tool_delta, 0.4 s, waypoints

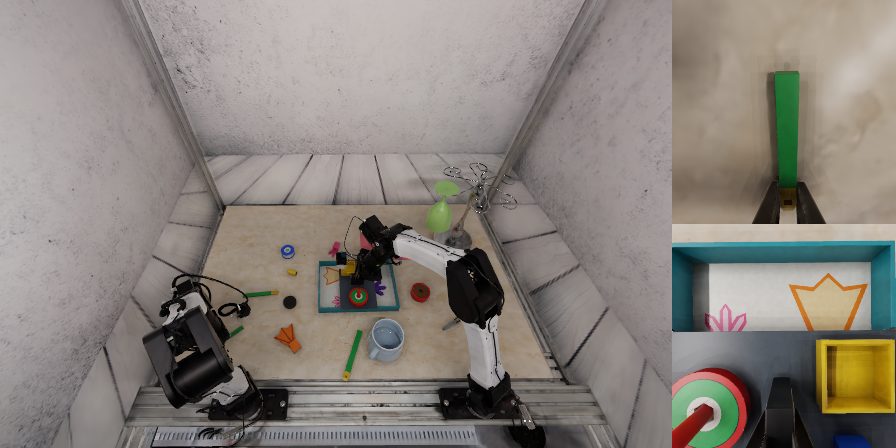R 74 815 497, -42 91 0, -2 -1 100, 14. L -350 872 309, 0 100 0, 65 0 -76, 9. Camera 886, 0 74 67, 100 0 0

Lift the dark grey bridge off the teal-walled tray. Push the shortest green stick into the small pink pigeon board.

R512500475501500500486 L513506456502505501491
